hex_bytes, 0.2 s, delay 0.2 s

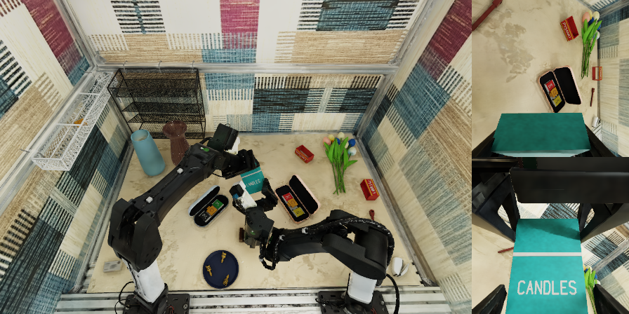R 60 687 433, 7 1 100, 81 -59 -5, 88. L 37 657 488, 57 74 36, 80 -59 -4, 69. Camera 875, -1 77 63, 100 1 0

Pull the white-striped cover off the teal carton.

8058087FD8008008000C1800800800800800800515
